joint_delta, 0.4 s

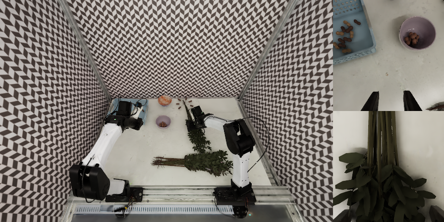R joints 23 119 79 -25 5 10, 441 -133 14, 40 8 -91, 21 -98 0, 94. L joints -8 78 70 -47 9 12, 350 237 203, 53 -22 -82, -37 -93 1, 31. Camera -115 55 888, 63 2 -78, 0 -100 -2

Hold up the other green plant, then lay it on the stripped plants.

R508486464490497505495 L500500500500500500501
